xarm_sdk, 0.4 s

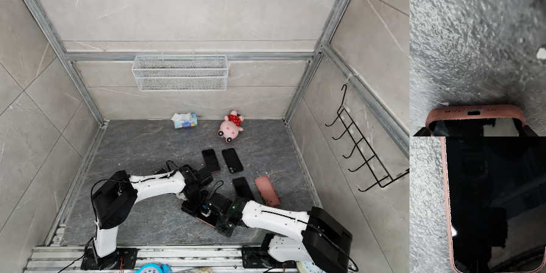R 116 -138 25, 10 12 -99, 88 -48 3, 0. L 187 -33 25, -13 -18 -97, 86 -51 -2, 72. Camera -117 -57 888, 64 -1 -77, -1 -100 0
right.set_servo_cartesian([115.9, -137.6, 24.7, 178.4, -9.0, 61.8])
right.set_gripper_position(0)
left.set_servo_cartesian([186.5, -33.2, 24.5, -178.7, 13.0, 59.8])
left.set_gripper_position(672)

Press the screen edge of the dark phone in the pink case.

right.set_servo_cartesian([103.8, -156.1, 10.6, 178.6, -3.8, 61.4])
left.set_servo_cartesian([188.2, -34.6, 35.5, -180.3, 13.6, 59.4])
left.set_gripper_position(664)
